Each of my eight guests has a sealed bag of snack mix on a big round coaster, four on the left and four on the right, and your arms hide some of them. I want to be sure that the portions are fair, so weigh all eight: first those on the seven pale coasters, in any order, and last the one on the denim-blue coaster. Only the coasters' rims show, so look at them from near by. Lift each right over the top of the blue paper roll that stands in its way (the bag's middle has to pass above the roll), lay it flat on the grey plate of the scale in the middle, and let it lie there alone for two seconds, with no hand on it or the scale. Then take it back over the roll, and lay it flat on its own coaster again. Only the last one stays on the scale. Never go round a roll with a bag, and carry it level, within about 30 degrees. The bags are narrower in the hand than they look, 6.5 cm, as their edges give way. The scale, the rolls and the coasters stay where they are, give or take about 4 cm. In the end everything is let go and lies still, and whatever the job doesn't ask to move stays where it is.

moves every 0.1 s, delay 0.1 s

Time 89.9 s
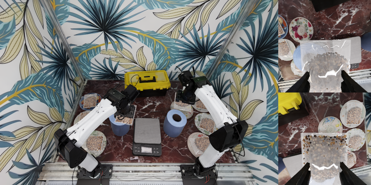C551 R572670368508596525597498476059 L484669344503596529599502483059

R509509538505497504490 L532494493504492500490
R509515534505497503490 L531499494504493500490
R508518532506496503490 L531502494504493500490
R508523528506496502490 L530507497505493500490
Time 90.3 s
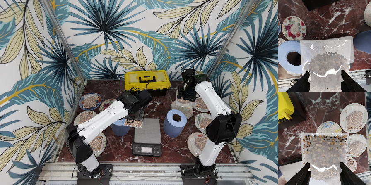C551 R578678379507597525597499476059 L498672339501596529599503485059

R508529524506496502490 L529512499505494499490
R507533521506495502490 L526517501506494498490
R507534520506495502490 L524521502506495498490
R506533519507494501490 L520528502505495498490
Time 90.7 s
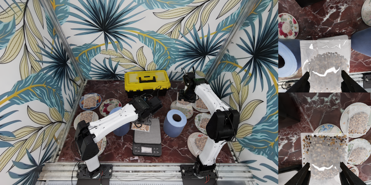C551 R582689381507597524597499478059 L507678337501595530599503486059

R505532519508494501490 L519532504504495498490
R503533517508494501490 L516533505504496497490
R503533517509495501490 L516533506505496497490
R500520516509496501490 L512520506505497497490
